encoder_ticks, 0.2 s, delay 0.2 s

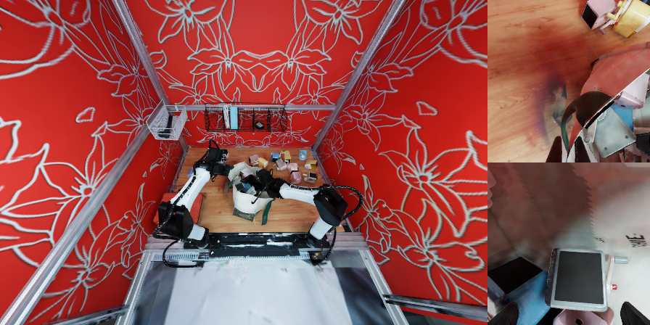R joints 46 98 57 5 -15 -92, 292 63 115, 35 74 -57, 38 45 81, 85. L joints -14 82 73 -46 8 -1, 354 180 198, 51 -29 -81, -32 -94 13, 10. Camera -149 80 879, 64 -1 -77, -1 -100 1
2571,3165,2691,2100,1882,998,85,1887,2981,2884,1527,2139,2038,10

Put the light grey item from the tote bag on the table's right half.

2591,3270,2770,2142,1895,1018,86,1887,2981,2884,1527,2139,2038,0
